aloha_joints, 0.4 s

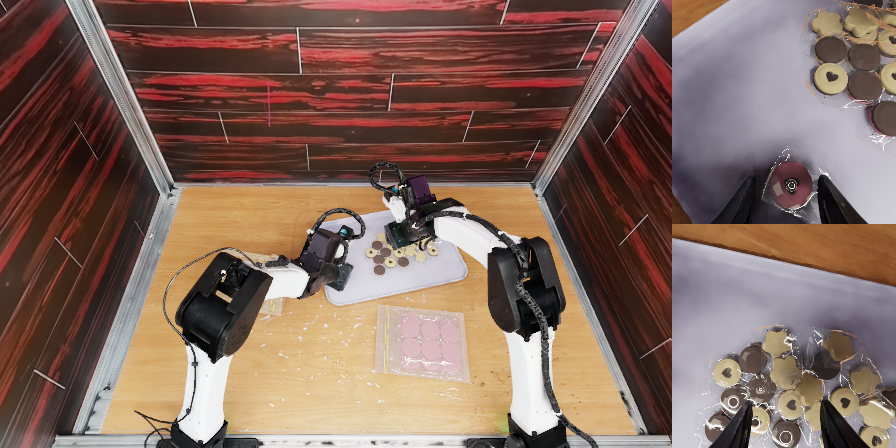R joints 20 125 98 -33 -2 -4, 496 -108 71, 43 21 -88, 43 -90 0, 46. L joints -32 118 66 5 0 0, 430 40 23, 57 -36 -74, -53 -85 1, 42. Camera -126 52 899, 63 0 -78, 0 -100 0
[-0.554, 2.063, 1.151, 0.094, 0.002, 0.003, 0.47, 0.342, 2.179, 1.706, -0.578, -0.040, -0.078, 0.51]

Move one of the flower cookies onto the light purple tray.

[-0.348, 1.775, 1.071, 0.033, 0.070, -0.101, 0.60, 0.341, 2.185, 1.707, -0.582, -0.044, -0.074, 0.52]
